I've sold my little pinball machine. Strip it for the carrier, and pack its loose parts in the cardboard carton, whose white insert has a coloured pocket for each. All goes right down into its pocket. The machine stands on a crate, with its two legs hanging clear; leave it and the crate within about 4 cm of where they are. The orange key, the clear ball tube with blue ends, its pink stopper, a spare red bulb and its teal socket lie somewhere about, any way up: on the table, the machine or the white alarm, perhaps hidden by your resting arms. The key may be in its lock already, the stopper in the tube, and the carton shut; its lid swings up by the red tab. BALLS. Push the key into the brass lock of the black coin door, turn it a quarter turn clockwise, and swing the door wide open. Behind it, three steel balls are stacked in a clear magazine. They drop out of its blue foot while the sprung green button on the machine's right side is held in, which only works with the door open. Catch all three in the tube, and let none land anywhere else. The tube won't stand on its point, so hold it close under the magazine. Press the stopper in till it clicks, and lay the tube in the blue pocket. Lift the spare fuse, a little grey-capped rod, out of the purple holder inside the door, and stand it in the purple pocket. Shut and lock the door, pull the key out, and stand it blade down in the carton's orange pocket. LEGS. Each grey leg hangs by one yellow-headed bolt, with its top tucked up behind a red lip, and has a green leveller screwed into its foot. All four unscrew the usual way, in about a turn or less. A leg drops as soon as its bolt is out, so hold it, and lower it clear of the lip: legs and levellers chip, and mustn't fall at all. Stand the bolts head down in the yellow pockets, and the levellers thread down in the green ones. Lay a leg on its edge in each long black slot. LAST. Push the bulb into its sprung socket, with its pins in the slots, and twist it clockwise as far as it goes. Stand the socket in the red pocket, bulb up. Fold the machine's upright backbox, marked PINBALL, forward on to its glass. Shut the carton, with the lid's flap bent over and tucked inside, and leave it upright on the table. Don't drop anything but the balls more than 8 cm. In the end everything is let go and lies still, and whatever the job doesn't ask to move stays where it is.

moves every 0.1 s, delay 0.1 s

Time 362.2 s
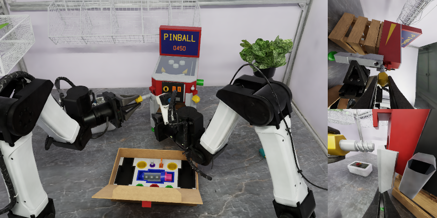C536 R492647440446509584584502554008 L482626432582501557488403519021

R498506500
R498505500
R499505500
R499505500
R499504500
R499503501
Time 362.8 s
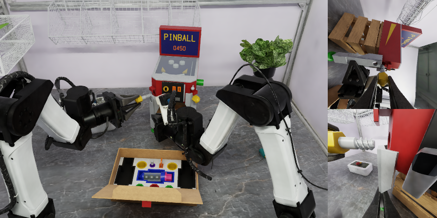C536 R491648439446511584584502554008 L482626432582501557488403519021

R500501501
hold
hold
hold
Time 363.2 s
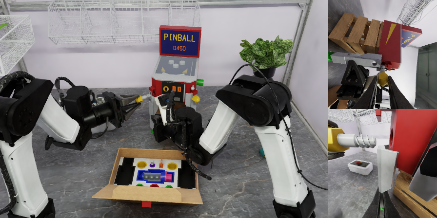C536 R491648439446512583584502554008 L482626432582501557488403519021

R494500495 L493502489500502506490
R487499489 L486505479500505511490
R485495477 L489508473499509517490
R484490466 L498512472498512521490
R500482464 L508520473495514523490
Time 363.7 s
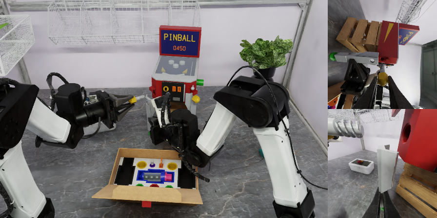C536 R488649436447514584585501553008 L478624428583508555498401516021

R519473466501501501493 L511523474494515523490
R525467476502502503493 L510520479494513519490
R530462482503503504493 L508518479495512518490
R533464484503503504493 L508520478494512518490
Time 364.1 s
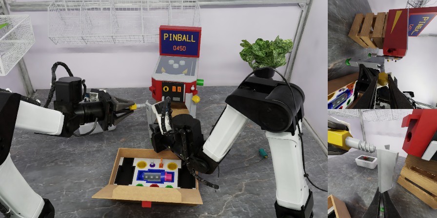C536 R491646426448516584585500553008 L479628422585525547520403517021

R538472481501503502493 L509515478495512517490
R539473481501503502493 L508510478497512517490
R539475481 L507510478497511518490
R539478482500502501493 L506510479497510518490
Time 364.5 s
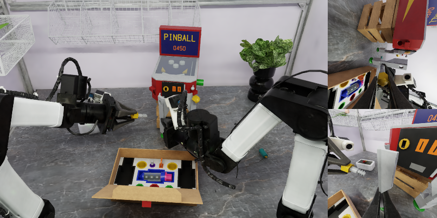C536 R503636420451513586587502550008 L481632416583542536539409517021

R540481482499502500493 L505511479497510518490
R541484482499502499493 L503511479497510518490
R541489483498502498493 L502511479497509518490
R541494484498502498493 L502510479497509518490
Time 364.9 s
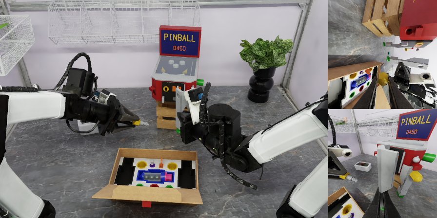C536 R516627416455512588589503545008 L482634411578555528554417513021

R541498484497502497493 L502510478497509519490
R540501484497501496493 L502509479497509518490
R540506486496501496493 L501510479497509519490
R540512489495500496493 L500511480497509519490
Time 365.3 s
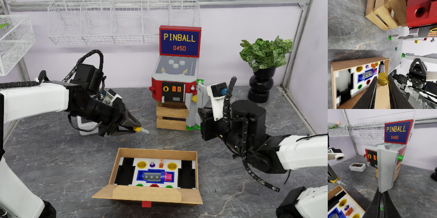C536 R530622413461511592592504538008 L483636406571567522568427508021

R538518491495499495493 L500512480496509519490
R535524495495499495493 L500513480496509519490
R532526497495498495493 L499514480495509520490
R529527499496497496493 L499514480495508520490
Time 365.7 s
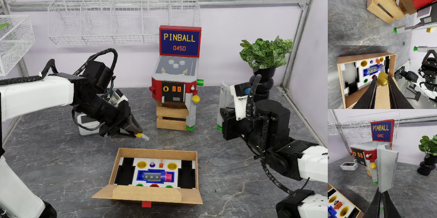C536 R546625414470516594595504530008 L484638401561578516579438501021

R515519496498495497493 L498514478496509522490
R499509493500492499493 L498515475496510525490
R489502492502490499493 L497516473495511527490
R490499493503492500493 L495516474495511528490
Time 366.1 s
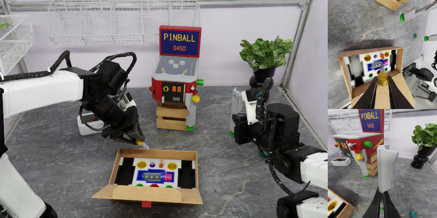C536 R553630415472521594596503528008 L486640396548587510587452493021

R492498494503494500493 L492516474496511529490
R493498494503495500493 L491516473496511530490
R495498496503496500493 L491515472496511530490
R497499497502497500493 L490514473496510530490
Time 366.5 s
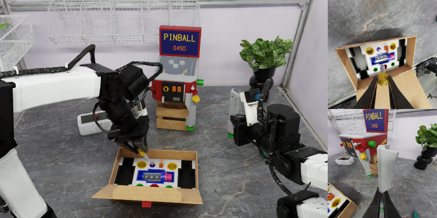C536 R551630414468521592595503532008 L487644389528596504595473481021

R498498499 L487517477498507525490
R499496500 L485518483499504519490
R500496501 L485518487499501514490
R501497501 L485519488498499512490
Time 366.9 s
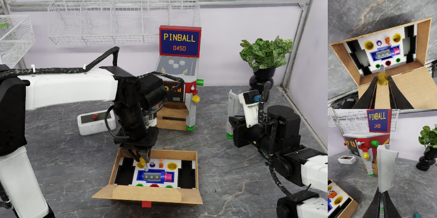C536 R550630413465520592594503535008 L487648383511599503595491472021

R501498501 L488517489498499510490
L491516490498499508490
L492515491499500507490
L493514491499500507490
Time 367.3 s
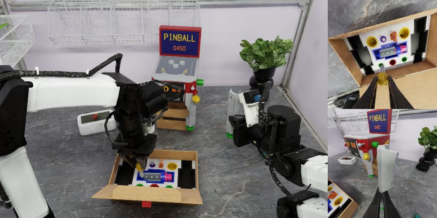C536 R550630413465519592594503535008 L485651382507600503596494471021

L493513491499500507490
L494509492499499506490
L494507493499499506490
L494506494498499506490
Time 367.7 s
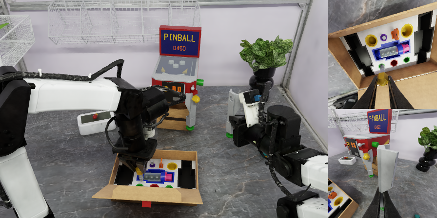C536 R550630413465519592594503535008 L485654381505600503595496470021

L493505494498499506490
L493505494498499506490
L493505494498499506490
L494505494498499505490
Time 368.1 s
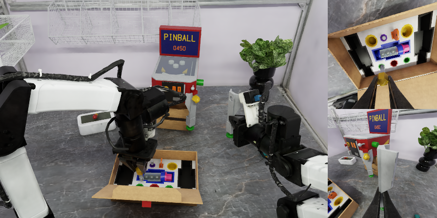C536 R550630413465519592594503535008 L485654381505600504595496471021

L495504495498499504490
L495503496498499503490
L496502497
L498501498
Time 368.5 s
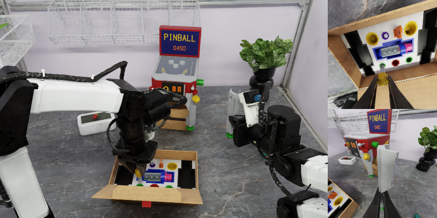C536 R550630413465519592594503535008 L484655380502600503596499472021

hold
hold
hold
hold
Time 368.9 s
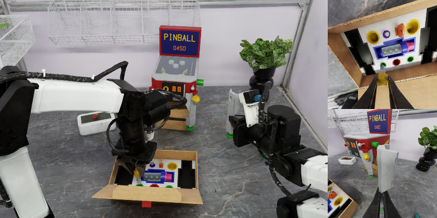C536 R550630413465519592594503535008 L484655379501600502596500472021

L501501499500501500490
L501503497500502501490
L501504497499502501490
L500505497499501502490
L500504499
L500502500
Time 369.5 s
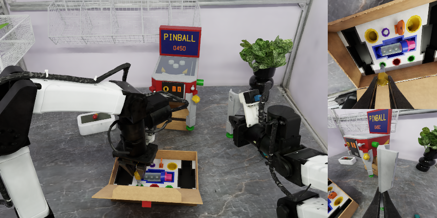C536 R550630413465519592594503535008 L484656378500600501596501470021

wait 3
L499502499500500501490
L499504499499501501490
L499506497498501502490
L500507497498501502490
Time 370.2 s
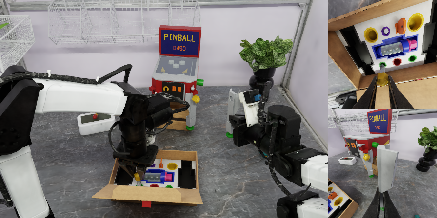C536 R550630413465519592594503535008 L484657378498600501595502470021

L500508497
L500508498
L499510499
L498510500
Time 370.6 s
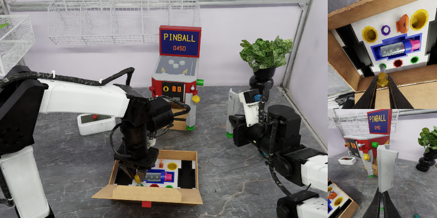C536 R550630413465519592594503535008 L484659378498600500595502470021

L498510500
L498509500
L498509500
L498508500
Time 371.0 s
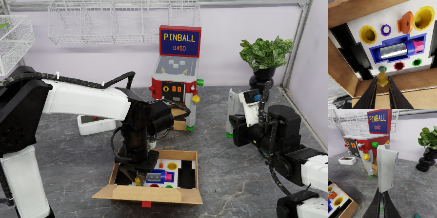C536 R550630413465519592594503535008 L484662378497600500595503470021

L498509500499500500490
L498509500
L499509500
L499506499
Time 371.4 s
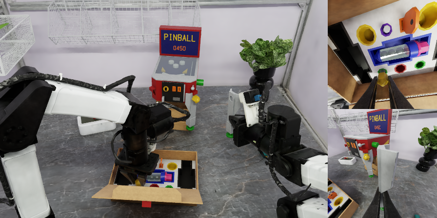C536 R550630413465519592594503535008 L484664378497600500595503470021

L499504500
L498502500
L498502500
L499502499
L499502499
L499502499
L499502499
R490490501493500503493 L499502499500500500514
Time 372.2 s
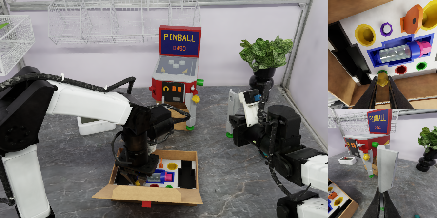C536 R550630413465519592594503535008 L484665378497600500595503469021

R480479503486499507493 L499502499500500500514
R481479503487499507493 L499501500500500500510
R482485504482501508493 L502479500
R482497503476502508493 L503460499
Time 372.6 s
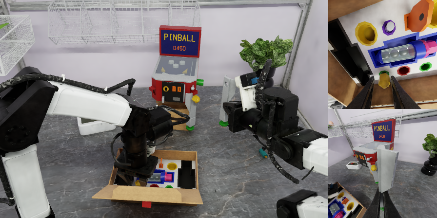C536 R544619414461521590592511538008 L483666377496600500595504469033

R476493503471501509493 L503447501503504501500
R474487504471502510493 L504441503507508503500
R475490502470502510493 L499449502511513507500
R475493500469502510493 L496459502514517511500
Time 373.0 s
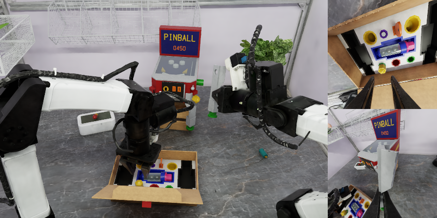C536 R535611418457537582590527534008 L486654379495600502594505466033

R475497500468501510493 L493466505516518514500
R473499499467500510493 L493466509518519514500
R472501496467499510493 L495466513519519514500
R470501494468499511493 L496468513520519514500
